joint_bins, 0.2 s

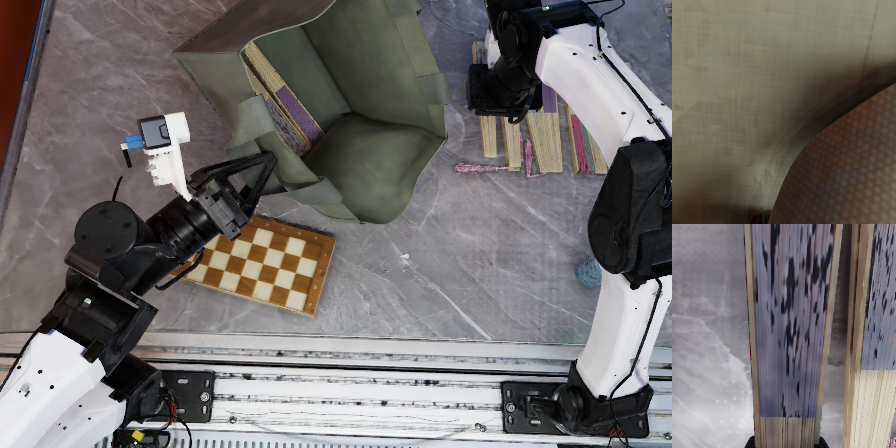R joints 15 124 103 -60 1 13, 443 -196 62, 17 2 -98, 1 -100 -2, 23. L joints -26 43 23 19 19 -50, 254 118 252, 71 -71 -3, -43 -46 77, 18. Camera -2 22 817, 31 2 -95, 3 -100 -1

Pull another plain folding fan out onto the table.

128 129 122 135 128 128 0 128 128 128 128 128 128 0
